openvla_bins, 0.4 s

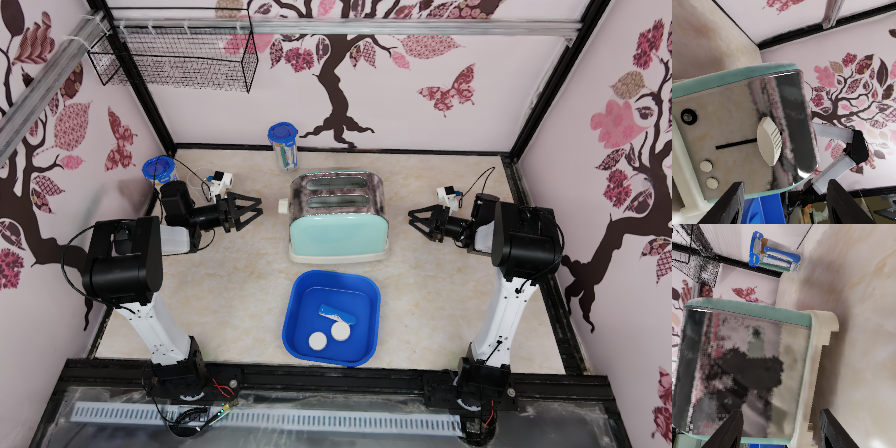R 209 -15 998, -92 -23 32, 20 42 88, 52. L -196 -41 913, 95 -21 22, 13 -36 -92, 55. Camera 890, -1 -57 -82

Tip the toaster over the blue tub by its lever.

done
